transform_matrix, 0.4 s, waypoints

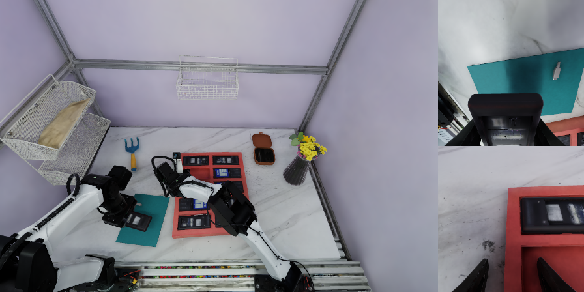R 433 125 33, 76 9 -65, 11 -99 -2, 55. L 189 279 88, -1 0 -100, 98 -22 -1, 55. Camera -98 -54 862, 65 0 -76, 3 -100 3
right matrix: 0.646 0.107 0.756 0.433 0.055 -0.994 0.093 0.125 0.762 -0.018 -0.648 0.033; gripper: 0.055
left matrix: 0.217 0.976 -0.006 0.189 0.976 -0.217 0.000 0.279 -0.001 -0.006 -1.000 0.088; gripper: 0.055

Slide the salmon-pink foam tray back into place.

right matrix: 0.626 0.101 0.774 0.440 0.033 -0.994 0.103 0.122 0.779 -0.038 -0.625 0.058
left matrix: 0.217 0.976 -0.006 0.188 0.976 -0.217 0.000 0.279 -0.001 -0.006 -1.000 0.088; gripper: 0.040
